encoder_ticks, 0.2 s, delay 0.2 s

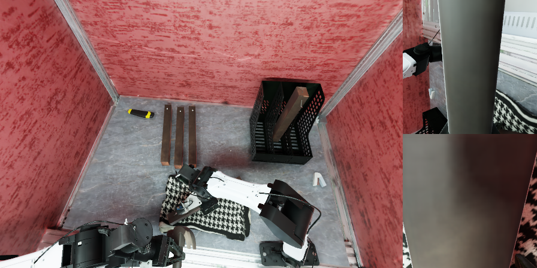R joints 57 113 77 -52 -5 -63, 186 4 35, -5 6 -100, 86 51 -1, 71. L joints -75 38 41 -47 21 99, -1 76 209, -17 -75 -64, -2 65 -76, 28. Camera 6 5 853, 52 0 -85, -1 -100 -1
2699,3332,2921,1460,1992,1328,71,1196,2478,2519,1517,2287,3174,28

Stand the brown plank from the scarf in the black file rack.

2726,3342,2966,1400,2039,1389,72,1197,2482,2522,1533,2278,3177,0
